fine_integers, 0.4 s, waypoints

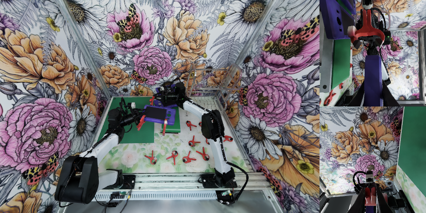R 483 84 263, 0 100 -3, -8 -3 -100, 18. L 334 135 276, 47 -88 0, -1 0 100, 22. Camera -65 58 796, 65 -1 -76, -1 -100 0
48259,8446,26315,-15961,679,634,1825,33389,13500,27640,15362,3814,3931,2193

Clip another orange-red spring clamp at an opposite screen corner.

48165,8398,27919,-15655,-60,124,0,33389,13501,27656,15356,3815,3930,0
